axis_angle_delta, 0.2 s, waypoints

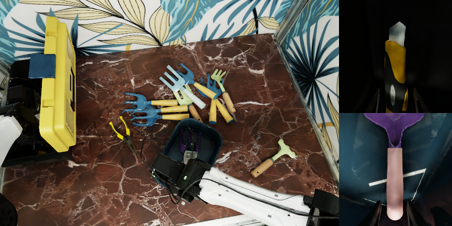R 205 -64 34, 8 -3 -100, -28 -96 1, 38. L 432 396 33, 11 24 -96, 2 -97 -24, 48. Camera 145 1 757, 39 -6 -92, -16 -99 0

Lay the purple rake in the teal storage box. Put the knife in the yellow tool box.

right position: -0.2 0.0 0.2; rotation: -0.15 0.77 0.61 0.5; gripper: 4.0
left position: 0.0 -0.1 0.3; rotation: -0.29 0.96 -0.05 0.3; gripper: 4.9
